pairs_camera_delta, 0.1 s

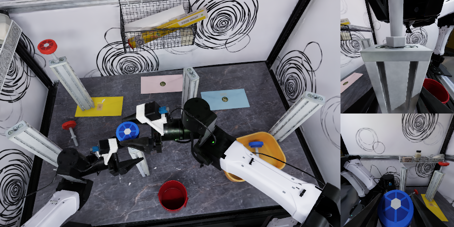R -111 47 532, -100 5 -3, -6 -87 49, 58. L -104 114 658, 95 -28 12, 30 84 -45, 61. Camera 865, -1 -50 -87

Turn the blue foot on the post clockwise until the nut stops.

R: position x=+4 y=-9 z=+7 rotation rx=-0.7 ry=+8.8 rz=+14.6 grip=-18 | L: position x=-1 y=-1 z=+4 rotation rx=-1.4 ry=-0.3 rz=-0.8 grip=-21
